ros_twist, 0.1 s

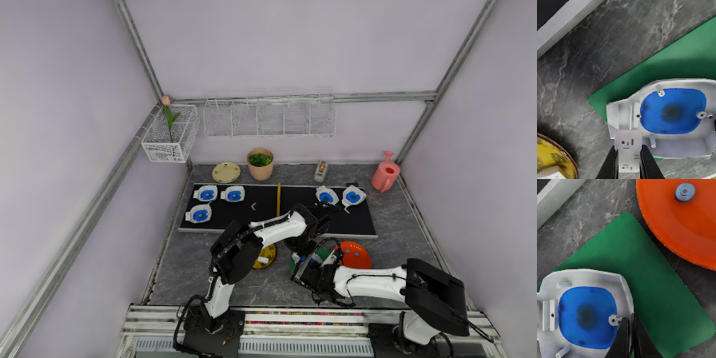R 189 -53 27, 55 -8 -83, -53 -80 -27, 5. L 241 28 63, -1 0 -100, -55 -83 0, 17. Camera -100 89 894, 64 8 -76, 9 -100 -3

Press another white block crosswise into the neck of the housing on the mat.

right_twist: {linear: {x: 0.000, y: 0.000, z: 0.000}, angular: {x: 0.00, y: 0.00, z: 0.00}}
right_gripper: {position: 0.000}
left_twist: {linear: {x: 0.001, y: 0.003, z: -0.003}, angular: {x: 0.00, y: 0.00, z: 0.00}}
left_gripper: {position: 0.000}
